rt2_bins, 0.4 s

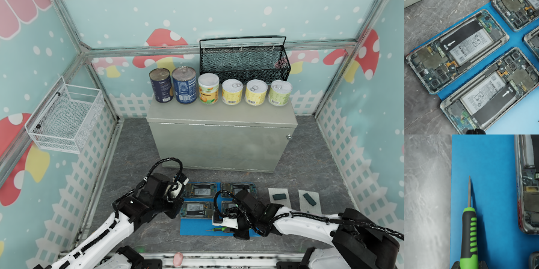R 140 -31 33, -2 59 -81, 100 -2 -4, 13. L 217 143 124, 41 -45 -79, -63 -77 11, 0. Camera -91 35 908, 62 3 -78, 2 -100 -3

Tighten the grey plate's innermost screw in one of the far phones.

0 128 124 119 128 128 129 225 121 128 133 136 122 127 255
